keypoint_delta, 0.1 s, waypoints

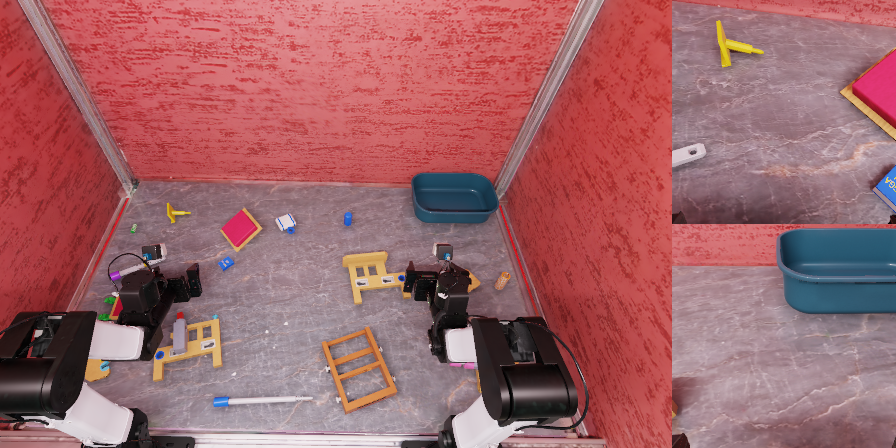R 250 782 509, 4 33 94, 100 -3 -4, 89. L -367 801 502, -3 38 92, 99 -9 7, 89. Camera 872, 2 78 63, 100 -2 0

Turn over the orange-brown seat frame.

R499498499498501498498505499 L501499498
